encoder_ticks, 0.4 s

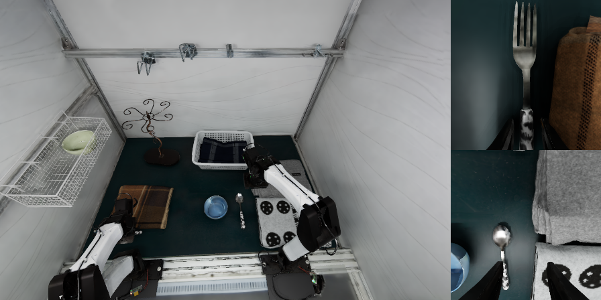R joints 23 89 73 -60 6 22, 306 -194 137, 26 -1 -97, 1 -100 1, 50. L joints 10 56 21 -43 -19 -84, 144 389 17, 13 35 -93, 98 9 18, 27. Camera -131 -36 899, 65 -4 -76, -4 -100 1
2312,3062,2881,1362,2121,2295,50,2166,2689,2290,1562,1830,1094,27

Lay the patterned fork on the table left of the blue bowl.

2312,3062,2881,1362,2120,2295,51,2166,2690,2288,1563,1830,1096,0
